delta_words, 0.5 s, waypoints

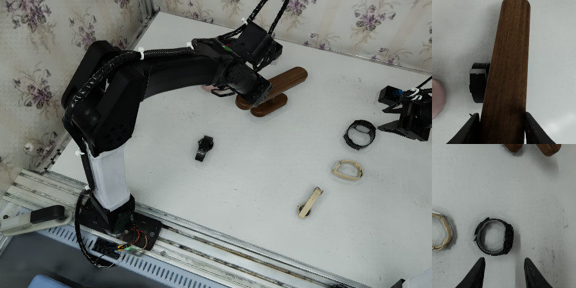R 409 597 411, -42 81 42, 34 -29 90, 44. L 103 607 509, 40 83 39, 69 1 -72, 51. Camera 714, -1 87 50, 100 1 0

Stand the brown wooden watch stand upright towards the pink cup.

R right 0 tipaway 0 open 1 L right 3 up 5 away 1 cw 1 tipright 1 close 5
